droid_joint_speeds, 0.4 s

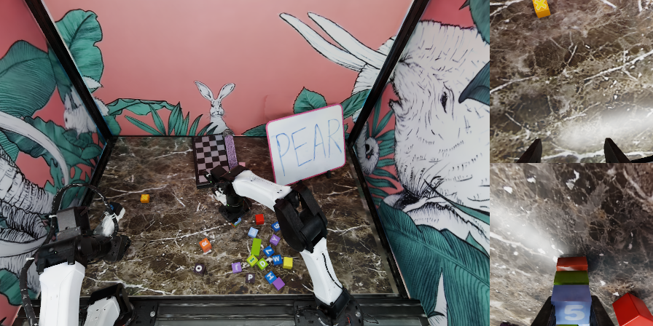R joints 43 125 98 -65 1 0, 301 -24 48, -1 -1 -100, 68 -74 0, 28. L joints 20 40 40 -64 14 28, 170 321 148, 47 -10 -88, -21 -98 -1, 54. Camera -136 -36 910, 63 -2 -78, -1 -100 2

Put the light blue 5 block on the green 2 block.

[0.00, 0.01, 0.01, -0.03, 0.00, 0.00, 0.42, 0.00, 0.00, 0.00, 0.00, 0.00, 0.00, 0.42]
